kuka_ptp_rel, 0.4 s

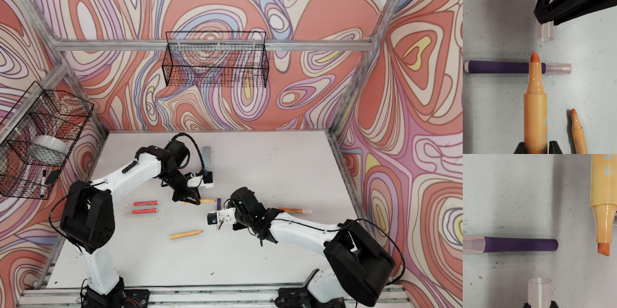R joints 44 83 39 -1 3 -61, 277 -50 82, 55 45 -70, 77 6 64, 14. L joints -26 109 86 -62 32 61, 298 63 111, -17 -51 -84, -98 0 19, 15. Camera -120 -54 878, 63 -1 -77, -1 -100 0

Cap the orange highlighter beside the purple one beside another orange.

R: PTP_REL {A1 0.15, A2 0.10, A3 0.33, A4 -0.26, A5 0.15, A6 0.17}
R: GRIP(0.0)
L: PTP_REL {A1 -0.11, A2 0.05, A3 0.12, A4 0.04, A5 -0.02, A6 -0.12}
L: GRIP(0.0)
